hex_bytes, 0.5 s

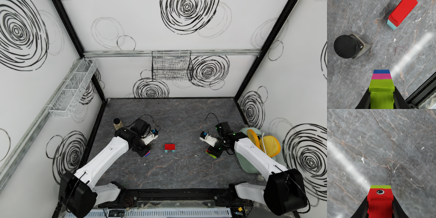R 282 808 360, -24 95 19, 64 1 77, 31. L -103 748 337, 20 96 18, 67 0 -74, 30. Camera 894, 0 76 65, 100 0 0

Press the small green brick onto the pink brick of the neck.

800800800800800800FFFA0D9E38978D47F7529FFF
